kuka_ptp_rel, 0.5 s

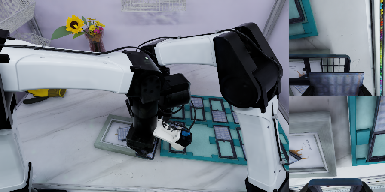R joints 43 119 94 -78 -16 55, 225 -36 77, -35 7 -93, -25 -97 2, 53. L joints -67 107 87 -71 0 37, 132 -12 110, -1 1 -100, -97 25 1, 51. Camera -148 -32 558, 73 5 -68, 5 -100 -2

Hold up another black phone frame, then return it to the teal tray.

R: PTP_REL {A1 0.05, A2 -0.14, A3 -0.03, A4 -0.10, A5 -0.01, A6 0.04}
R: GRIP(39.7)
L: PTP_REL {A1 0.41, A2 0.35, A3 -0.33, A4 0.71, A5 0.04, A6 0.46}
L: GRIP(47.0)
